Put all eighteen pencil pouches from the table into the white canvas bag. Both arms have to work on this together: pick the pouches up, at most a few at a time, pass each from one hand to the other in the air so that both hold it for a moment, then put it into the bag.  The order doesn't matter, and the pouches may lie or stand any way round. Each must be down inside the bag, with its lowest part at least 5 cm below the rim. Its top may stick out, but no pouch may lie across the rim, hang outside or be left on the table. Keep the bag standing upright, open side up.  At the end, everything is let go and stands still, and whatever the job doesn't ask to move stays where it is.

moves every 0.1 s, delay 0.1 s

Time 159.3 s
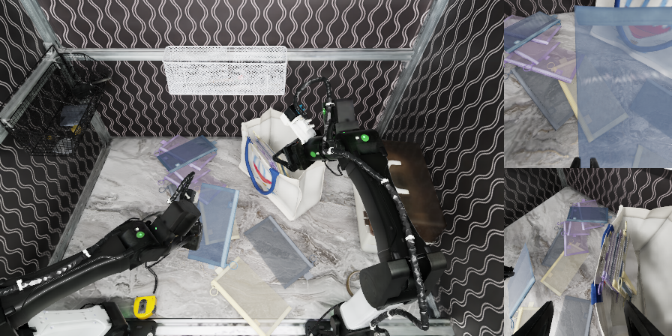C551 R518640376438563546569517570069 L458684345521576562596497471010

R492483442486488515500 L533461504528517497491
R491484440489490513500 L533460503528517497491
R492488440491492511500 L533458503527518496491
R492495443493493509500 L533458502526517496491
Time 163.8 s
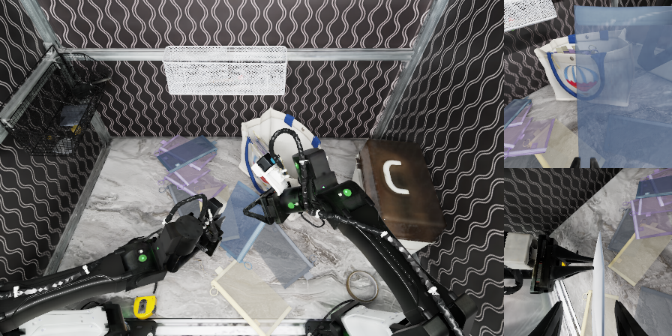C551 R497650342419555518549547574040 L477669344548543576578518440010

R499492512506504501470
R500493510505503501479
R499493507505501502500
R498493506505501502500
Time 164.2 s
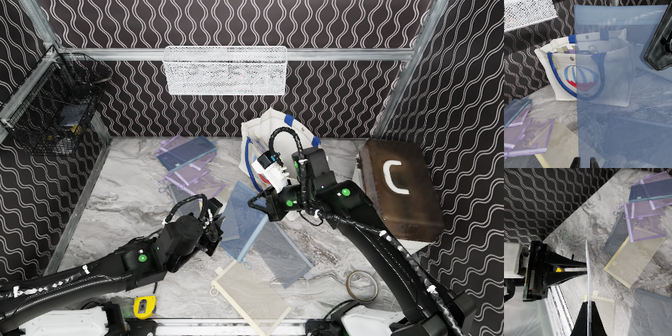C551 R497650344420555522551546572003 L477669344548543576578518441010

R498493506504501502500
R499494506504501502498
R499494505504501501498
R499494505504500501498
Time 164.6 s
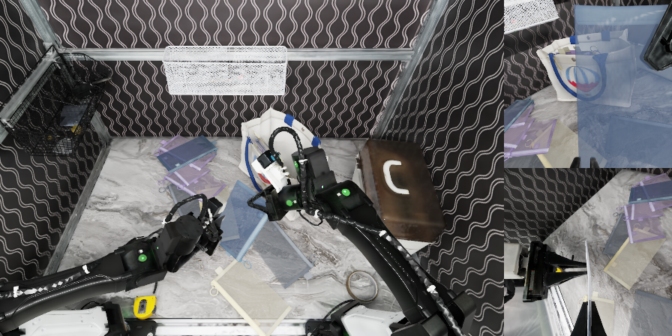C551 R496649344419555522551546573002 L477668344547542577579519441010

R499494505503501501498
R500495504503500501498
R500495504503500501498
R499495504503500501498 L501501499499501499524
R499495503503500501498 L501501499499501499524
R499496502 L501501499499501500518
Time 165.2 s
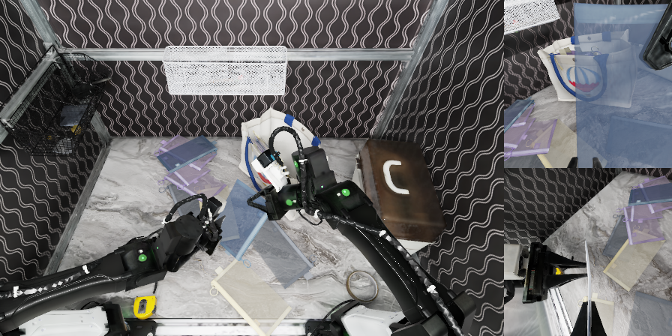C551 R496648345419553524551544574002 L477668344547542577579518442024

R501501498
R501501497
R501501497
R504487502502502498498 L492496489
R506474506505504497498 L484490479
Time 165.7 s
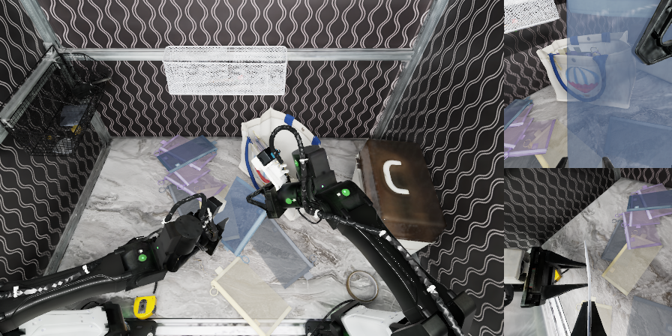C551 R496647346419553525551543574002 L477668344548542577579517441033

R508462510508505496498 L476494490498501502510
R510462510508506495498 L470501507496500503510
R513475507503507492498 L469512529494497504506
R514485507499507490498 L474519534494499506500
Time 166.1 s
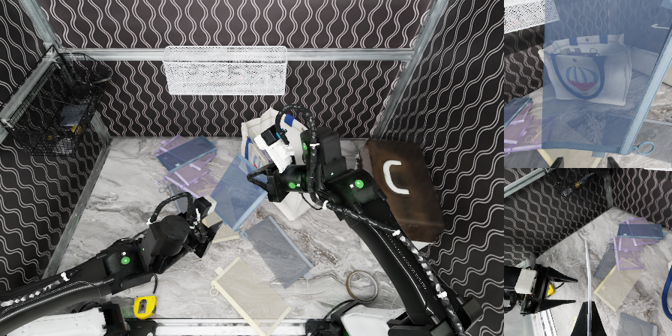C551 R497629350419545538554531579002 L471665343550544575579514440043

R515488508498508489498 L481519533494502505500
R515488508498508489498 L485517533495503504500
R517489510499509489498 L487513534496503503500
R519490512499509489498 L488507535497504502500
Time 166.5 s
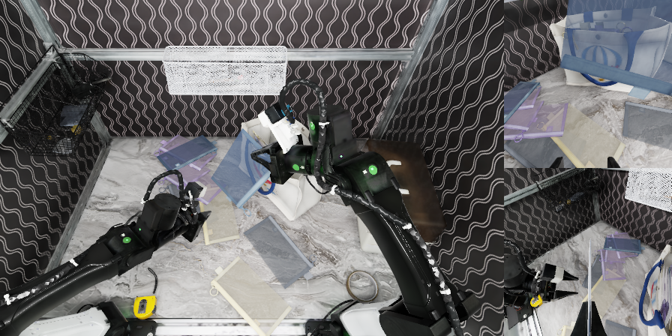C551 R499615355424543548560521577002 L462674354545555571580511441043

R521494517500509489498 L489502537499504501500
R522496520500509489498 L488502538499503501500
R524502523499509489498 L488503538500503501500
R524505526499508489498 L487504539500503502500
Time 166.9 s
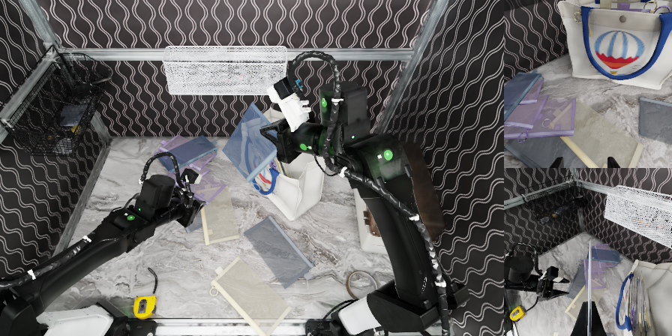C551 R504603362430539560568509573002 L457679365544561566580507440043

R525510529499507490498 L486504540500503502500
R525513531499507490498 L486504541500503502500
R525518532498506491498 L485505540499502502500
R524519533499505492498 L484508539498502503500
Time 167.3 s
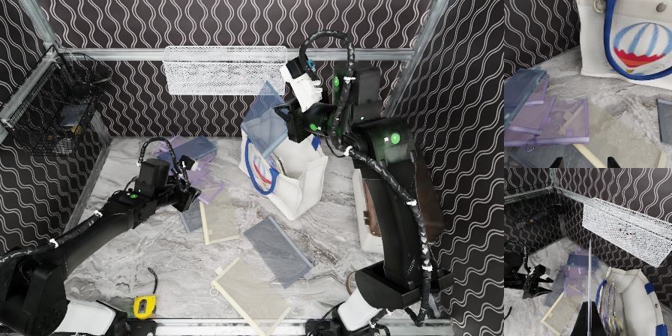C551 R512598373439537570575499566002 L452682378544565562579505439043

R524521533499505493498 L483511538497502504500
R522518534501504494498 L482513537496502504500
R520516535502503495498 L481515536495502505500
R519516537502503495498 L480515535494502505500
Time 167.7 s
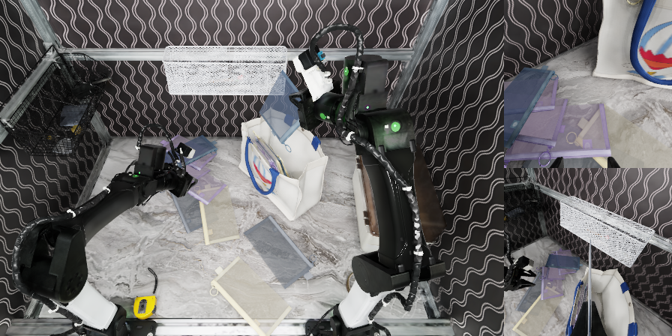C551 R521600384447535577580490559002 L447686391544568559579502439043

R519516538502502496498 L480516535494502505500
R519516539502502496498 L480517534494502504500
R511513525 L479519532494501504500
R503511512 L479520532494501504500
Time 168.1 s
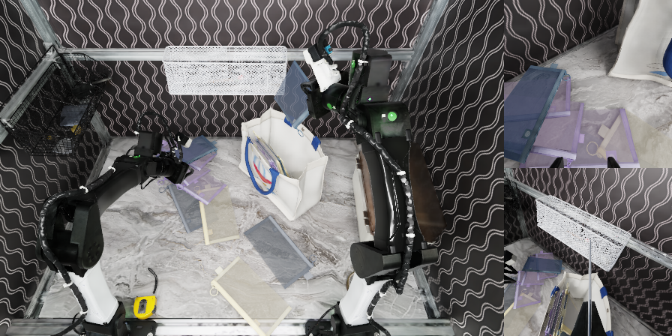C551 R529601396453532583583483553002 L442689404543572554578501438043

R497510501497497499498 L479520532494501504500
R496509498496497500498 L479520532494501505500
R496512497495498500498 L484517519495501504500
R496513497494498500498 L485517516494501504500
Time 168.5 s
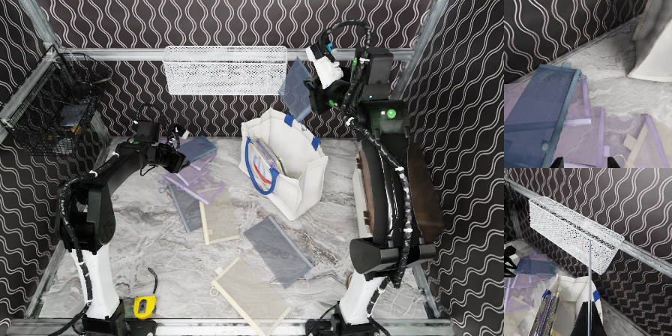C551 R530601399454530584583480553002 L437694416541575551579499438043

R497514498494498500498 L486516514494502504500
R497513498494499500498 L486515519495501503500
R498512499495499500498 L487515511495501503500
R499510500496500500498 L487517506494500503500
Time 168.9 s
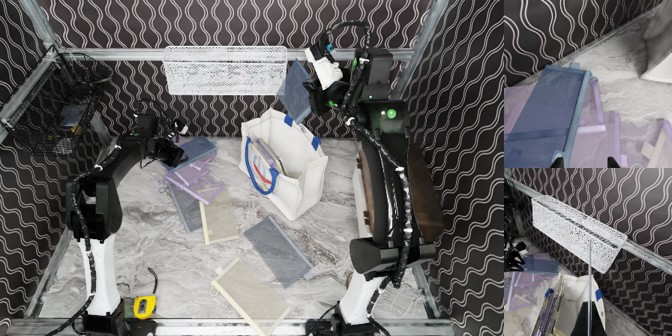C551 R530602398453531582582481554002 L434696422541577549578498438043

R499507501497500500498 L489515506495501503500
R499506501 L490513508496501503500
R499503501 L489513507496500503500
R499502501 L489514505496500503500
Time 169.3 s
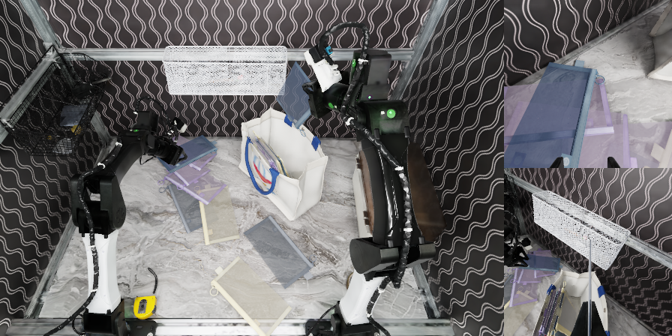C551 R530603398453534581582482555002 L432697425540579547578497437043

L490514505496500503500
L490514505496500503500
L490514505496500503500
R501498501 L491513502496500502500
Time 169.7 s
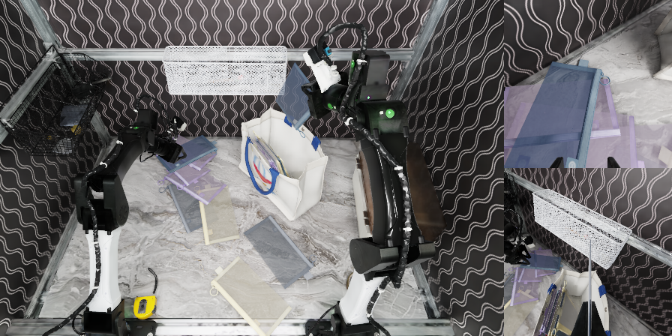C551 R529604398453535581582483555002 L431698428540580545578497437043

R501498501 L492512500497500502500
R501498501 L492511498497500502500
R501498501 L493510499498500502500
R501497500 L494510499
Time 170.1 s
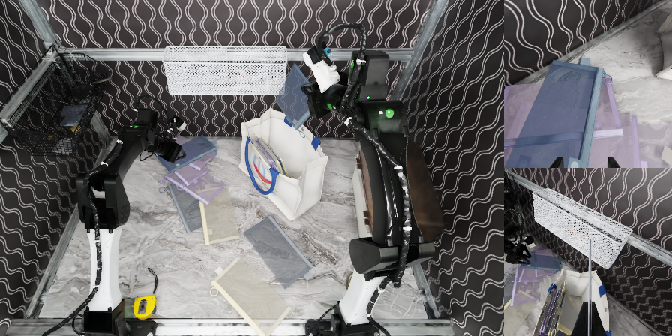C551 R529604398453535581582483555002 L430699428540580544578496438043

R501497500 L494510500
R501497500 L494509499
R501497500 L495508499
R500497500 L497505499
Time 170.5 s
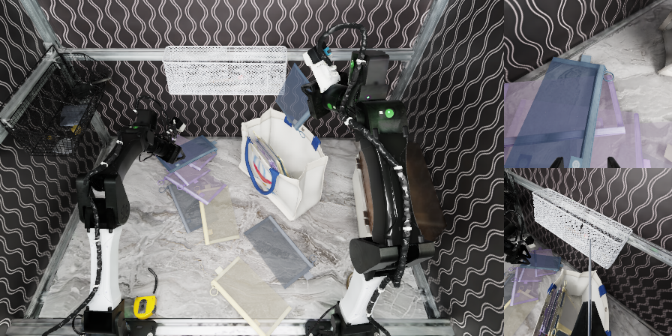C551 R529604398453535581582483555002 L429700428539581544578496437043

R500497500 L499502500
R501498500 L499502500
R501498500 L499502499
hold
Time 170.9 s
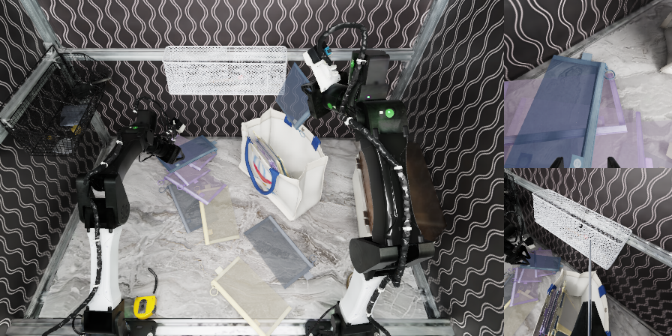C551 R529604398453534581582483555002 L429701428539581543578496437043

hold
hold
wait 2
R498514504498500499498 L508511503
R495527507495501498498 L515523506501499499500
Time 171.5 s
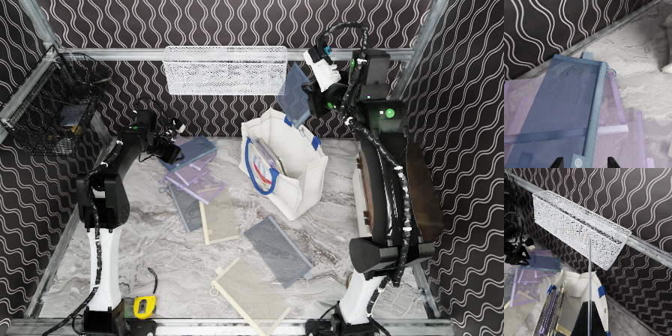C551 R529604398453534581582482555002 L429701428538582543578497438043

R493539510493501496498 L517531509
R492538507494501496498 L518535512
R492532505496500496498 L516528513
R494530504497500496498 L511521512503499499500
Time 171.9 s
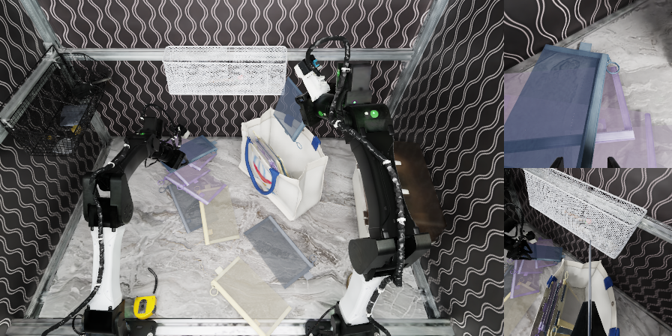C551 R527618402454544577582486556002 L432711429538582542578496438043

R494526503499500495498 L507513510504498499500
R493527503499500495498 L505511509504498499500
R493528502499500494498 L505514507
R493528503499500494498 L506517504
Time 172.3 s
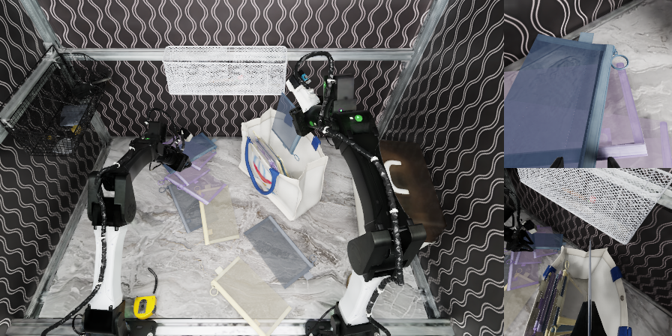C551 R525631405457552574582487556002 L433715431538581545579497438043

R494529503498500494498 L506522501
R494531504497500494498 L506526499
R494535505497500494498 L506525497496500500496
R494542506496500494498 L505525494495500500500
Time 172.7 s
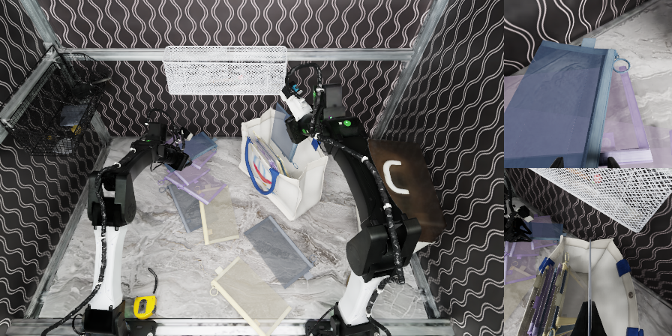C551 R523640406460556572582486556002 L433715434538578549579500438043

R494548507494500494498 L505525492494500500460
R495550507494500494498 L506525491493500500461
R495546507494500494498 L506526490492500500483
R496543505495500494498 L504525490493499500490
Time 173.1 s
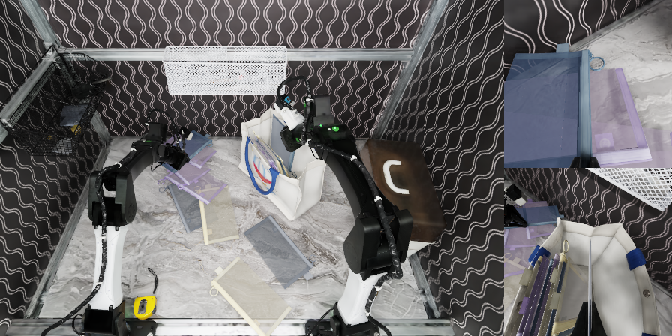C551 R522653408463563569582486556002 L433716435539577550579501438011

R495537504496499495498 L504510490493499500490
R495536502496499495498 L503496490493500501491
R496527501497498496524 L502483489493500501491
R497519499498498497524 L501469488494500500491
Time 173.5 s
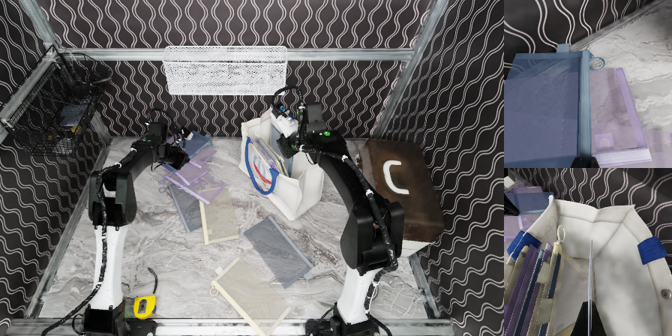C551 R521663410466567567582486556005 L433715434538579549579500439011

R498512498498498498517 L498459485496500500491
R498509497499498498500 L495448485
R501497489500498500500 L500442480505501498491
R504486482502497503500 L506436474510502496491
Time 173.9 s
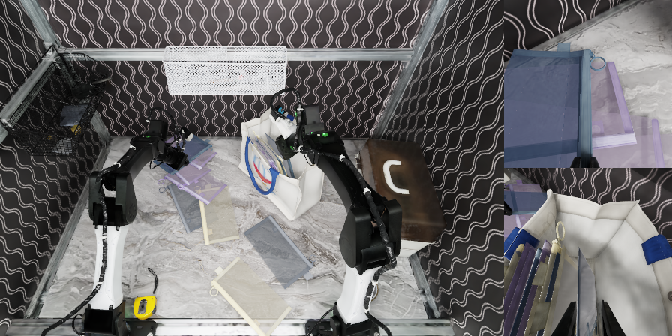C551 R521665411467567566582485556025 L433714429537583541579494439011

R506473475504497505500 L515435471516502495491
R508455471508496508500 L522433478522503493491
R507448467509496510540 L530435485525504491491
R506452465507495512540 L534436489527504490491
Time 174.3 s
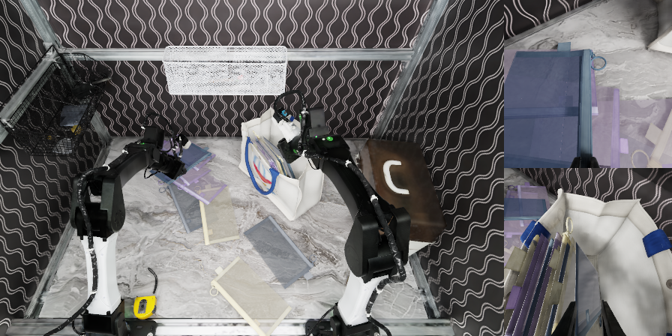C551 R522660405464564567581487557034 L435709414538583540578493438011

R501465460499493515526 L533437490527503490491
R497475457492491519506 L531436489527503490491
R494485451486489521500 L531434489528503489491
R492490446482488522500 L531434489528503489491
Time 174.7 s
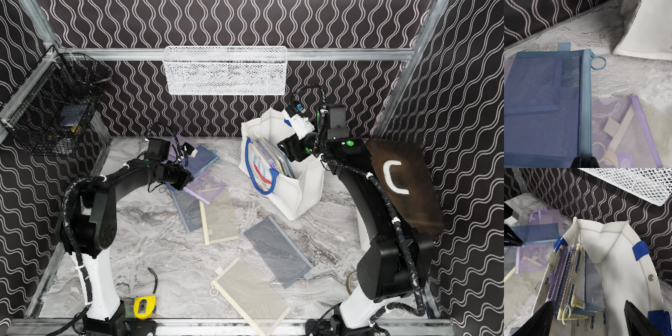C551 R524647396453556568580495560069 L444706403544577547576496435011

R490491442481487523500 L530435488528503489491
R489490440481487523500 L530436487528502489491
R489489439481487523500 L529437486527502489491
R489488438481487523500 L529437486527501489491
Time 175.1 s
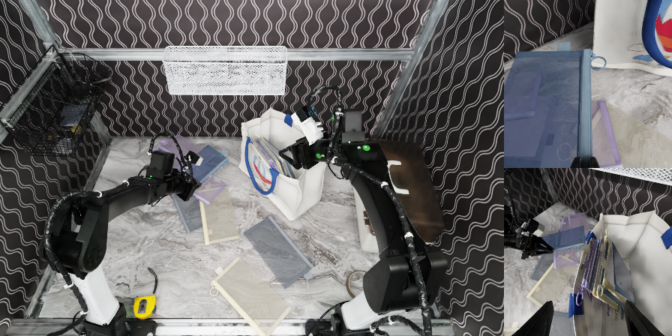C551 R523644384436554555573519566069 L452701393550568554573500432011

R490487439481487524500 L528437486527501489491
R490487439481487524500 L528437484527501489491
R490486439481487524500 L527438483526501488491
R489485439481486524500 L527438483526501488491
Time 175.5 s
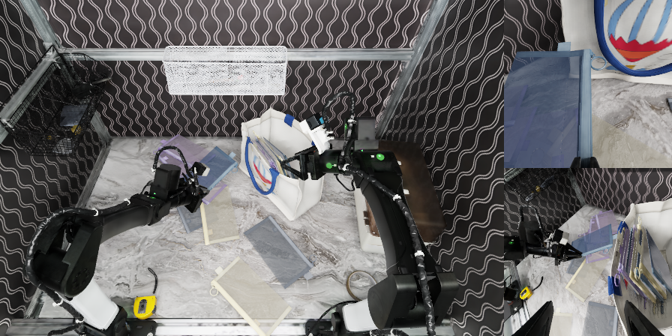C551 R522641370422546541561542568069 L461697383555559559571505430011

R491488453485489518500 L526438482526500487491
R493492467489492513500 L526438481526500487491
R495496478492495508500 L525438480526500487491
R497498483494497506500 L525437480526500486491
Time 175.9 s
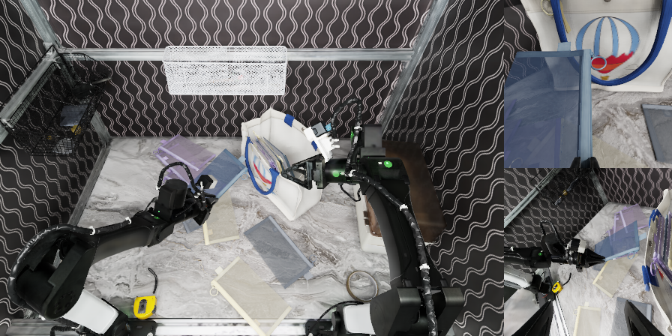C551 R521638360413538531548556567069 L469693373559549564569511428011

R498497485495498505500 L524437480525500485491
R499497486496498504500 L524438479524499485491
R499497489497498503500 L523438478524499484491
R499498493498498502500 L523437477524499484491
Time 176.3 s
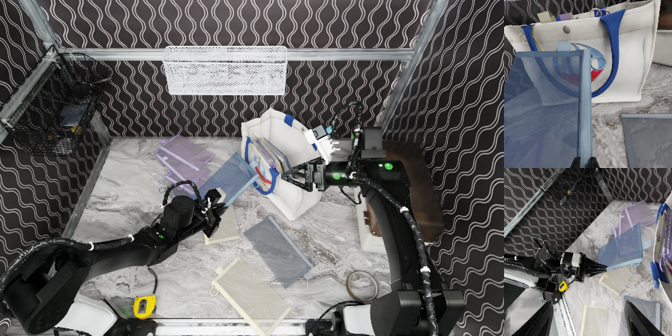C551 R520638358411537528546560566069 L478689363564539566566517427011

R500500497 L522438476523499483491
L521437476523499482491
L512441486520498484491
L509442488519497484491
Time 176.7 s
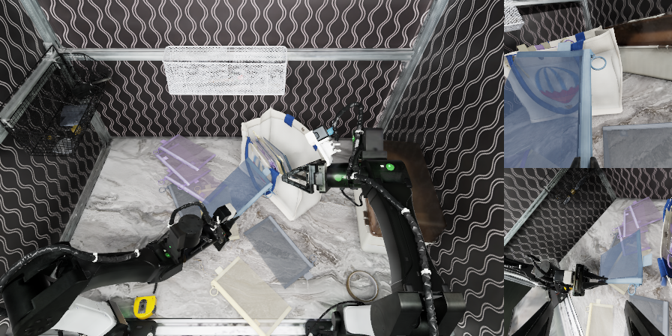C551 R520637356410535526544563564069 L486686353568528568564523426011

R500500502 L509443489518497484491
R500500502 L510446486517498484491
R500500502 L507451490514499486491
R500500502 L503455493513498487491
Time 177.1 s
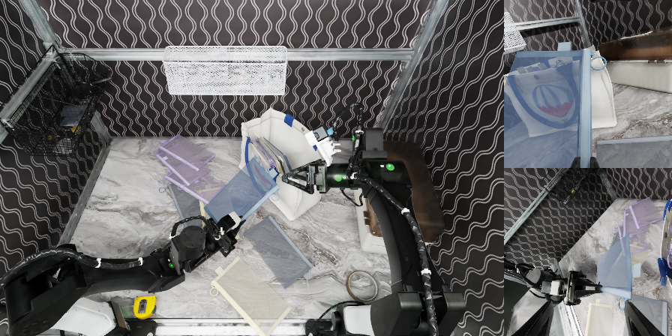C551 R520638356410536526543562565069 L491681348570518569565526428011

R500500502 L503459494512498488491
R500500502 L504461492511499488491
L504462492511500489491
L502463494510499489491
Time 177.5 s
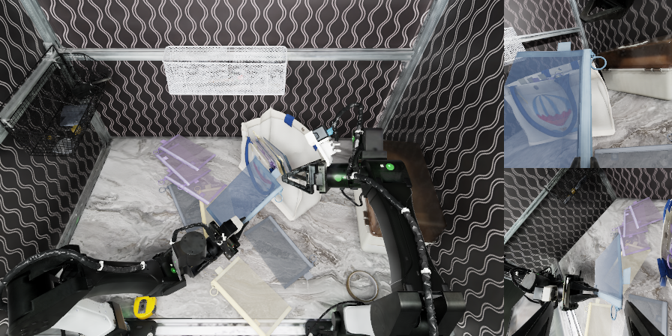C551 R520638356410536526543562565069 L493678346570512570565528430011

L502464494510499489491
L503465493509499489491
L502466494509500489491
L500466496508500489491
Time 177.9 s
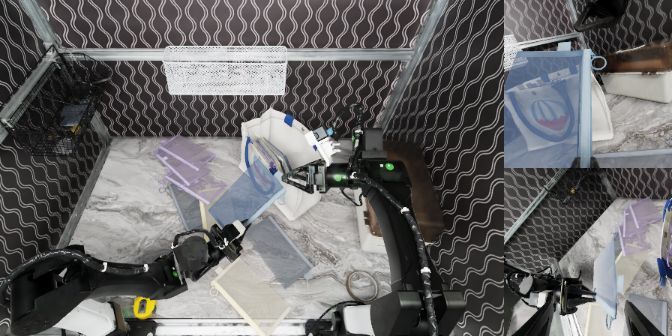C551 R520638356410536526543562565069 L495677344571509570565530430011

L498466498507499490491
L498467499507499490491
L498468499507499490491
L498468500506500490491
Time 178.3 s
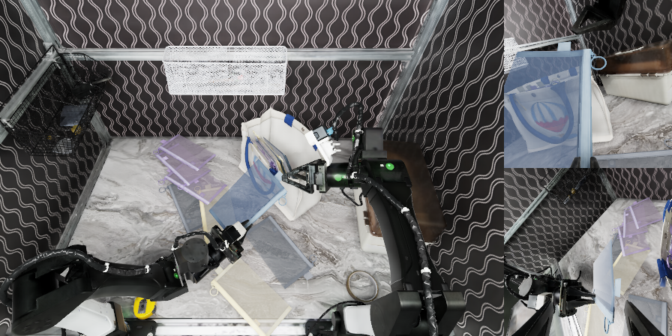C551 R520638356410536526543562565069 L495677343571508570566530431011

L498468499506500490491
L498471499505500491491
L498474499505500492491
L498480499504500494491
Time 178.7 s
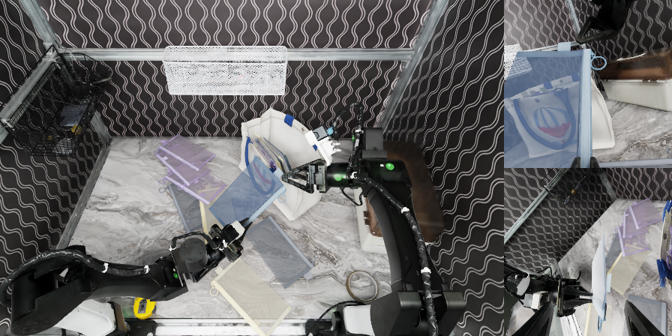C551 R520637356410535526543562565069 L495673343571503571567529432011

L499489500502500497491
L500497500
hold
hold
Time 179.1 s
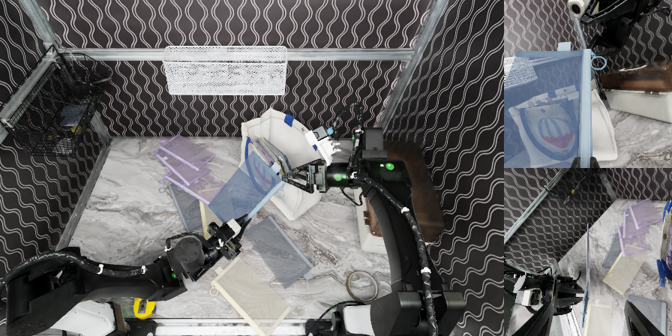C551 R520637356410535526543562565069 L495668343571497571568528433011

hold
R487505504
R474510508
R463516511
R461519513
R463516516500504500500
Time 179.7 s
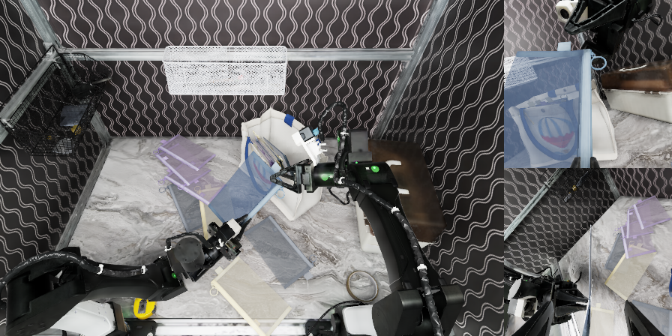C551 R512641358410536523542562566069 L495669343571498571568528433011

R463514518501505501500
R475511516501505501460
R488509512500505500460
R498505509500504500460 L500498500
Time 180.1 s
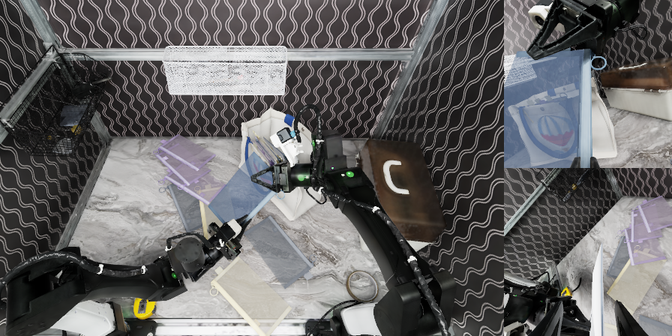C551 R501644361410536525543561566041 L494669343570499571568529433011

R499504503499502500469
R499505500499501500479
R498506499 L504497497501503499491
R498506498 L504497497501503499491
